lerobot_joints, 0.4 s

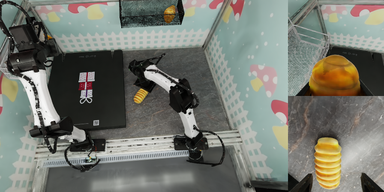R joints 41 125 109 -72 9 73, 342 -40 88, 12 -10 -99, -54 -84 2, 71. L joints 14 86 121 -67 -4 6, 361 411 443, 80 28 -53, 27 -96 -10, 59. Camera -166 -7 965, 46 -2 -89, -2 -100 1
{"right_j1.pos": 40.9, "right_j2.pos": 124.7, "right_j3.pos": 109.2, "right_j4.pos": -72.0, "right_j5.pos": 8.9, "right_j6.pos": 73.1, "right_grip.pos": 77, "left_j1.pos": 13.8, "left_j2.pos": 86.1, "left_j3.pos": 121.2, "left_j4.pos": -66.6, "left_j5.pos": -3.8, "left_j6.pos": 5.5, "left_grip.pos": 64}

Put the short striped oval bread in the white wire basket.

{"right_j1.pos": 40.9, "right_j2.pos": 124.7, "right_j3.pos": 109.2, "right_j4.pos": -72.0, "right_j5.pos": 8.9, "right_j6.pos": 73.1, "right_grip.pos": 78, "left_j1.pos": 25.6, "left_j2.pos": 94.5, "left_j3.pos": 130.7, "left_j4.pos": -61.0, "left_j5.pos": 6.9, "left_j6.pos": 10.4, "left_grip.pos": 57}
